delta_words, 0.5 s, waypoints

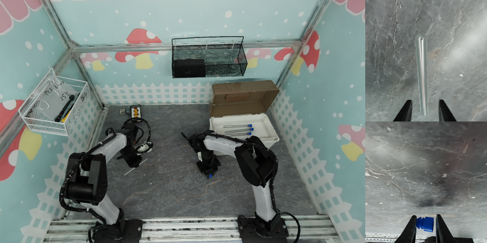R 130 857 335, 15 94 -30, 93 -3 36, 21. L -247 829 389, 0 100 -2, 63 -1 -77, 34. Camera 884, 0 78 62, 100 1 0

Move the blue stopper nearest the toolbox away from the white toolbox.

R left 8 up 4 near 3 tipaway 2 cw 19 tipleft 2 close 21 L right 0 tipaway 0 close 1
